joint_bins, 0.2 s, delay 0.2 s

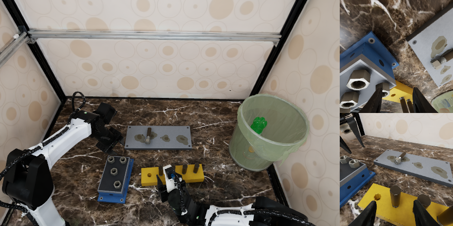R joints 66 74 14 39 40 13, 224 -61 118, 87 41 -27, 42 -91 -1, 55. L joints -18 103 84 -60 14 -74, 343 147 117, 10 -29 -95, 79 -55 25, 43. Camera -99 -63 881, 65 -2 -76, 1 -100 3

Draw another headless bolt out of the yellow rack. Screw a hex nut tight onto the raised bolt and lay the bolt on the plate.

128 128 128 128 128 128 149 137 130 127 120 139 123 116
